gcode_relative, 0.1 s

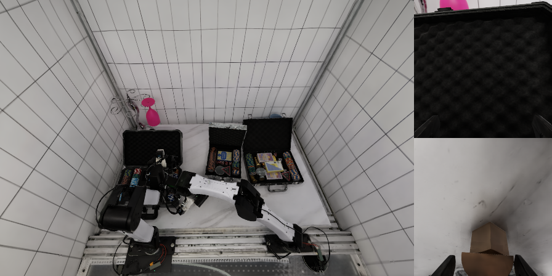R 208 94 45, 22 -24 -94, 71 71 -1, 59. L 392 293 116, 97 10 -22, 8 -99 -8, 93. Camera -117 56 888, 64 0 -77, -2 -100 -1

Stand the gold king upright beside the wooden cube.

T1 G91 G1 X0.0 Y0.0 Z0.0 A0.0 B0.0 C0.0 S59.6
